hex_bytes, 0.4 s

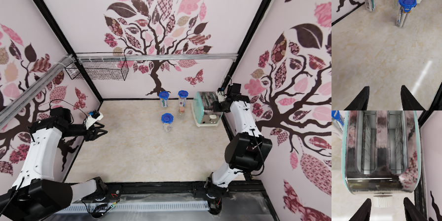R 340 573 497, 2 84 55, 100 -3 2, 47. L -351 544 320, 56 70 45, 63 -1 -77, 47. Camera 796, -1 77 64, 100 1 0

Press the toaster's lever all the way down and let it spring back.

7F87FC7FB80C7FF80C7DB8008008008008008007E0
